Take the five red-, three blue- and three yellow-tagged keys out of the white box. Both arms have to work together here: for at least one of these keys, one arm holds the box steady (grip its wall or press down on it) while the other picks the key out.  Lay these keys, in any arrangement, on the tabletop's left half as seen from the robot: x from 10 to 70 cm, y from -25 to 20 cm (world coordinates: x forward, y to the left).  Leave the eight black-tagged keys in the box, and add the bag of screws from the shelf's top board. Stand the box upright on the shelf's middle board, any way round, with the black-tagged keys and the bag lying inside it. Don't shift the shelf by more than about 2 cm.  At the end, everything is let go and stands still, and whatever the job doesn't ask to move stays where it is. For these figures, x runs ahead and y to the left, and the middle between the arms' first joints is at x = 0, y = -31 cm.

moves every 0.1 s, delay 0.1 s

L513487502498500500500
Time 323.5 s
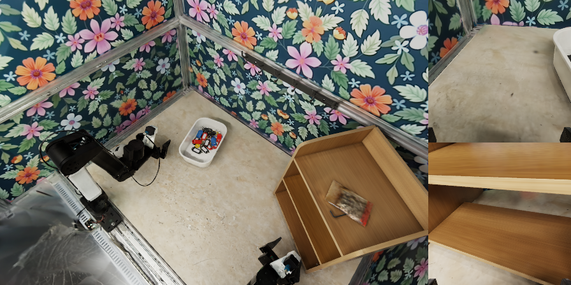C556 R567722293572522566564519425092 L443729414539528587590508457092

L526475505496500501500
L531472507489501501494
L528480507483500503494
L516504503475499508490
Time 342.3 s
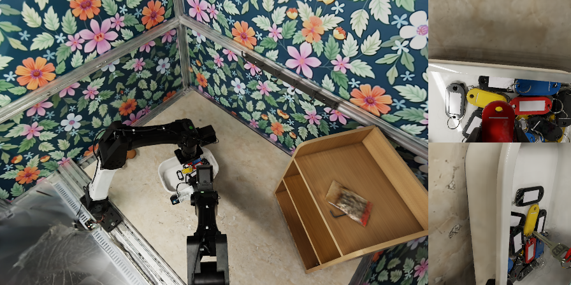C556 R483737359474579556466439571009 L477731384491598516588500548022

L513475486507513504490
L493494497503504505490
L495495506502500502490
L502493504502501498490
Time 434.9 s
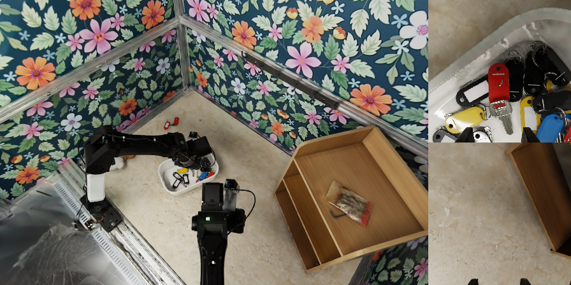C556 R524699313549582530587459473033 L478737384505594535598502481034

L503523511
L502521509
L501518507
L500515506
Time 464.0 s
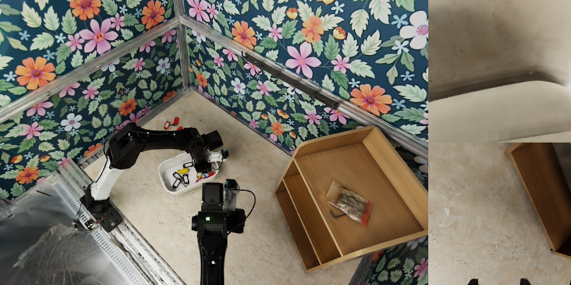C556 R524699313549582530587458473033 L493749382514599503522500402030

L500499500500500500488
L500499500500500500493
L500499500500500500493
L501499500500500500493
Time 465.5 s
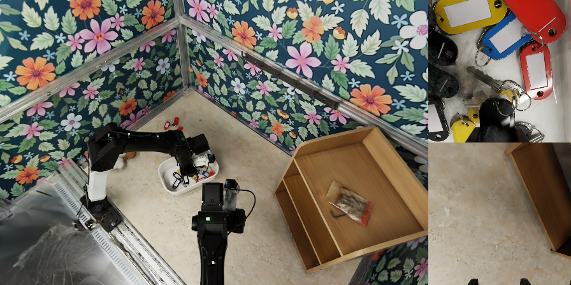C556 R524699313549582530587458473033 L476744372509600501522499403022

L465498475502500495490
L479508484503500495490
L491517492503500495490
L503513499503500495490
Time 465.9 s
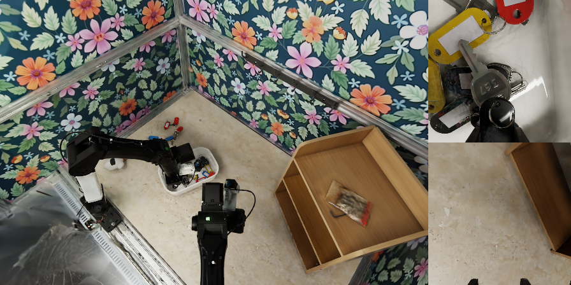C556 R524699313549582530587458473033 L464746364510600501522499402022

L505507502503500496490
L504502502502500497490
L501502500
L498502499501500500516
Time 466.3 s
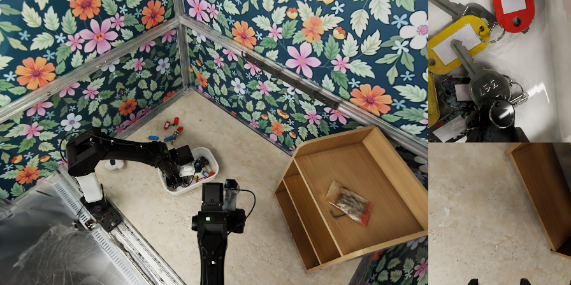C556 R524699313549582530587458473033 L466748365514599502522499403022

L497502499501500500516
L497502499501500501512
L497501499
L497501499
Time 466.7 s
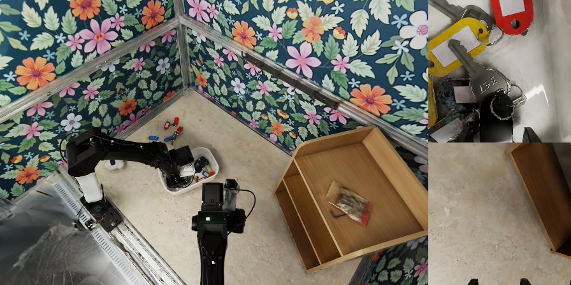C556 R524699313549582530587458473033 L466748365514599502522499403036

L497501499
L497501499
L497501499
L497482499
L497464499
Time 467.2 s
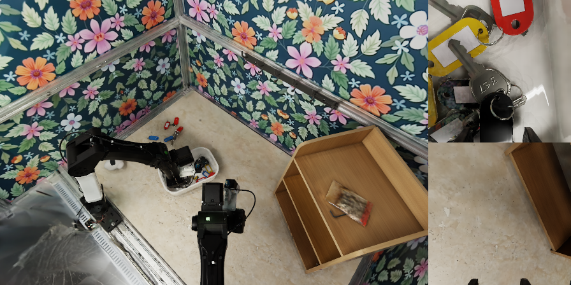C556 R524699313549582530587458473033 L466748365514599503522500403036

L502444505500500498500
L510429513502500493500
L519427528503501488500
L523434539503501486500
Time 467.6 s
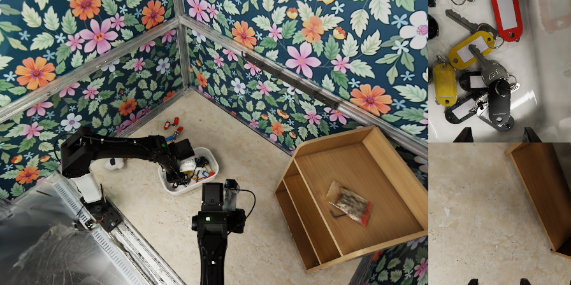C556 R524699313549582530587458473033 L469734366518598504523500403036

L514457531502501491500
L506477515500502496500
L500493500498504500500
L499496498498503501500
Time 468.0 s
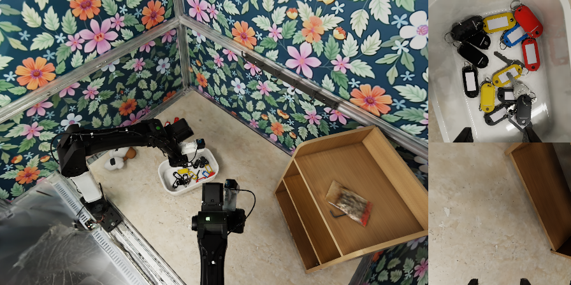C556 R524699313549582530587458473033 L473722376527596508525501403036

L502495499
L502495500
L503494501
L503495501
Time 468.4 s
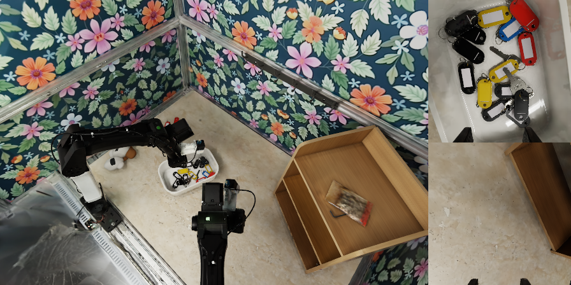C556 R524699313549582530587458473033 L473722375526596506523500403036

L502497500
hold
hold
hold
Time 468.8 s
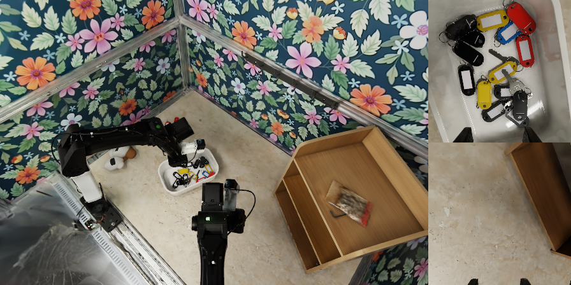C556 R524699313549582530587458473033 L473721375527596506522500402036

hold
L502506497500514499495
L504511493500528498495
L505516489500539497495
L506520488500544496495
L505522487500547496495
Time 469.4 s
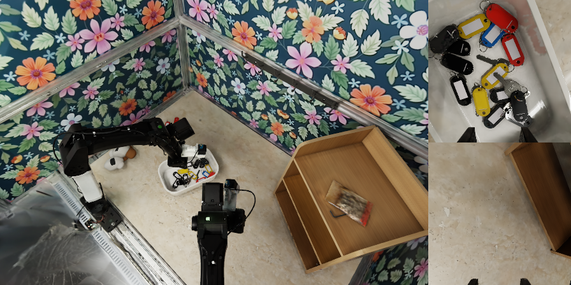C556 R524699313549582530587458473033 L475723373528596499497499400030

L505522486500549495495
L505521486500550495495
L505520485499550495495
L504512489499536495495
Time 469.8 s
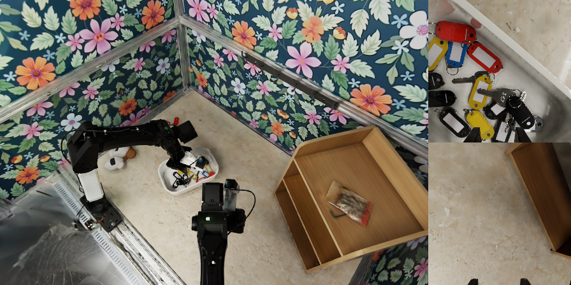C556 R524699313549582530587458473033 L476730369527595484453499412023

L503504493499522495495
L500497496499511496495
L499496497499506498495
L499497498499503499495
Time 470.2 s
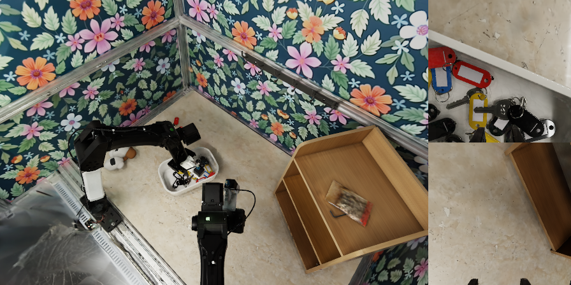C556 R524699313549582530587458473033 L477733367525594478433501426016

L498497499499501499495
L498498499498500499495
L498498499499500500495
L498499499499499500495
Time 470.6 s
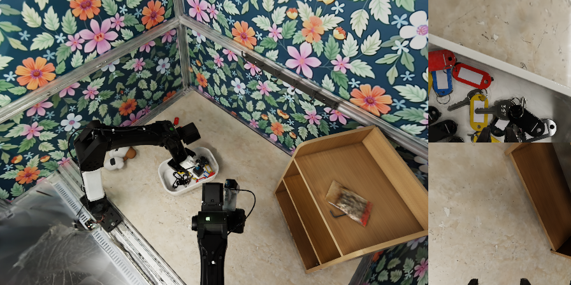C556 R524699313549582530587458473033 L477732367526594477432501427007

L499499498500500500495
hold
hold
hold
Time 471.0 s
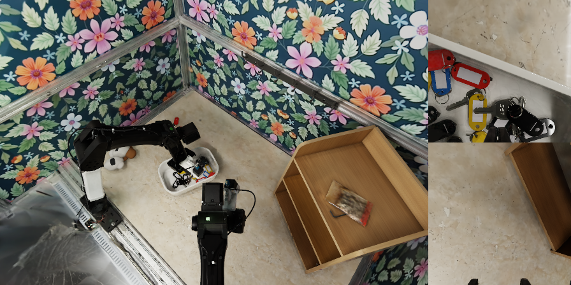C556 R524699313549582530587458473033 L477732367526594477432501427000

L499499499500500500508
L502513495
L505525492
L506528492
L510528493
L512528495
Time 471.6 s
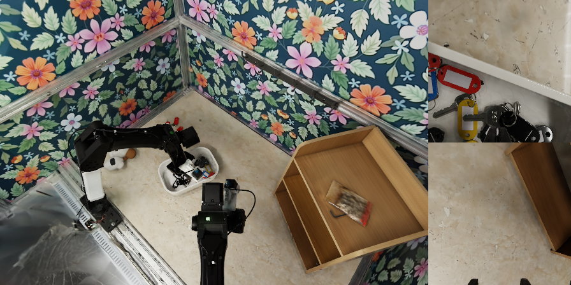C556 R524699313549582530587458473033 L476736365525594476432500427000

L511530496
L509530497
L508526497
L507522498
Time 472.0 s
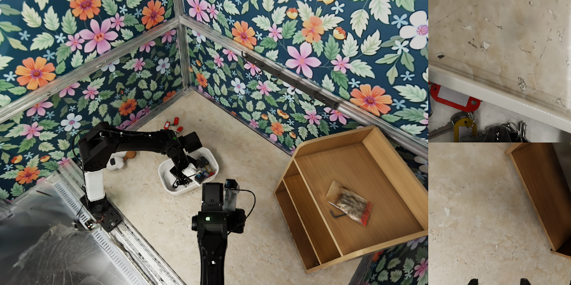C556 R524699313549582530587458473033 L478742363526594476431501427000

L505520498
L504520498
L503521497
L503522496
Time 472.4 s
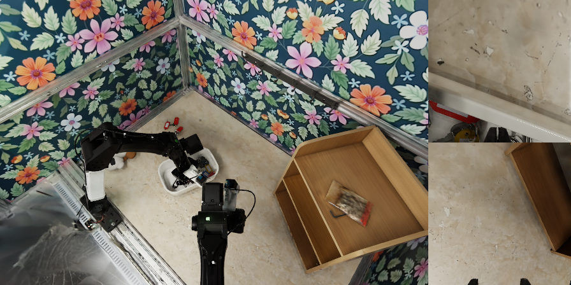C556 R524699313549582530587458473033 L480745363527593477432502427000

L502520497
L502516498
L501514499
L500513499
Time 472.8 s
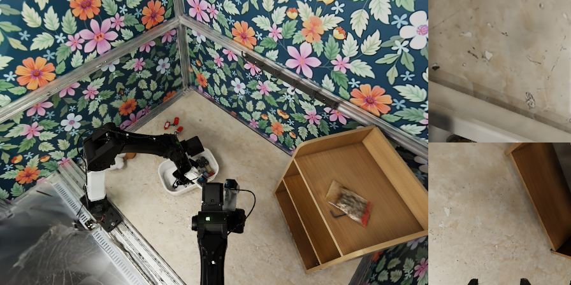C556 R524699313549582530587458473033 L481746363527593477432502427000

L500513499
L499513499
L499512499
L499507500
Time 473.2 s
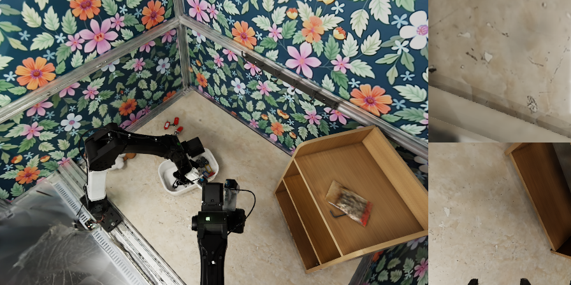C556 R524699313549582530587458473033 L481748362526593476432500427000

L500503501
hold
hold
hold
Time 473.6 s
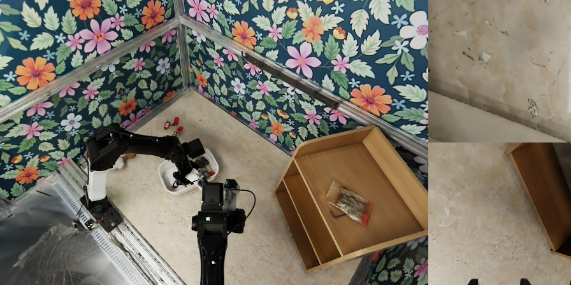C556 R524699313549582530587458473033 L481750362526594476432500427000

L502500503
L505500506
L509499509
L512499512
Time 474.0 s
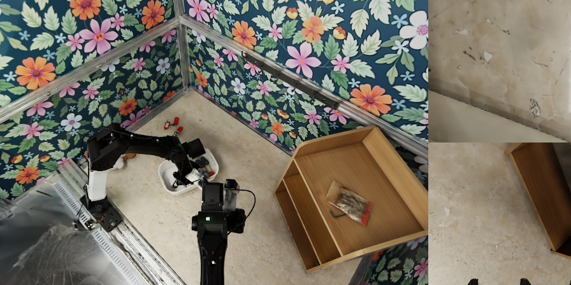C556 R524699313549582530587458473033 L481750363526594477432500427000

L510499514
L505499514
L499499516
L494499518
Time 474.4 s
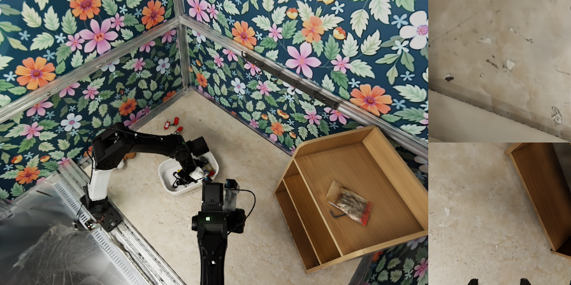C556 R524699313549582530587458473033 L485750365526594477432501427000

L493499520
L494499522
L496499522
L497499523
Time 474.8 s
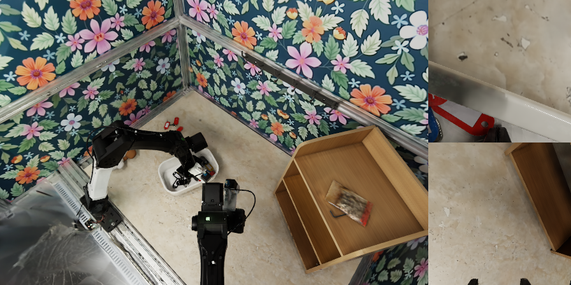C556 R524699313549582530587458473033 L484750370527594477432501426000

L498499517
L498499512
L498499508
L498499507
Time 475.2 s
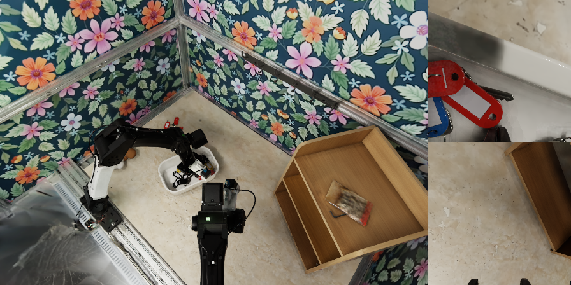C556 R524699313549582530587458473033 L484750373526594476432501427000

L492481511
L487463514
L483446516501496500514
L481431514502494500507
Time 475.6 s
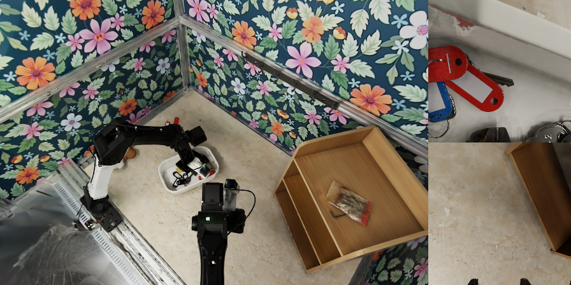C556 R524699313549582530587458473033 L482747375525594476433499426003

L481430509502482500515
L481436506503470502511
L479449503501460504525
L479458502501455506517
